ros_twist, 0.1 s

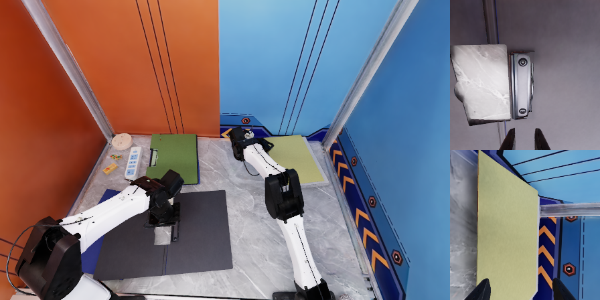R 569 -258 112, 49 -76 -44, 8 -46 88, 53. L 248 140 79, 2 -7 -100, 8 -99 7, 17. Camera -56 -40 835, 65 -2 -76, -2 -100 1

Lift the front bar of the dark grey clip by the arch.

right_twist: {linear: {x: 0.000, y: 0.000, z: 0.000}, angular: {x: 0.00, y: 0.00, z: 0.00}}
right_gripper: {position: 0.052}
left_twist: {linear: {x: 0.004, y: -0.028, z: -0.010}, angular: {x: 0.10, y: 0.05, z: -0.02}}
left_gripper: {position: 0.016}
